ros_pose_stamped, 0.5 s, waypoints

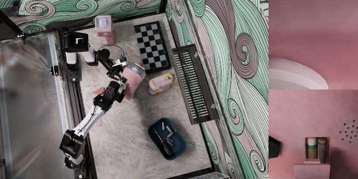R 309 82 140, 43 45 -78, 73 -68 1, 24. L 318 156 111, 59 -80 -14, -45 -46 76, 47. Camera 343 -236 1417, 3 23 -97, 99 -13 0
right_pose: {position: {x: 0.3085, y: 0.0820, z: 0.1396}, orientation: {x: -0.864, y: -0.380, z: -0.303, w: 0.127}}
right_gripper: {position: 0.0245}
left_pose: {position: {x: 0.3178, y: 0.1560, z: 0.1107}, orientation: {x: 0.753, y: -0.019, z: 0.405, w: 0.518}}
left_gripper: {position: 0.0466}

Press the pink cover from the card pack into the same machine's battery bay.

right_pose: {position: {x: 0.3227, y: 0.0914, z: 0.1299}, orientation: {x: -0.858, y: -0.385, z: -0.310, w: 0.140}}
right_gripper: {position: 0.0004}
left_pose: {position: {x: 0.3159, y: 0.1558, z: 0.1088}, orientation: {x: 0.756, y: -0.017, z: 0.394, w: 0.522}}
left_gripper: {position: 0.0014}
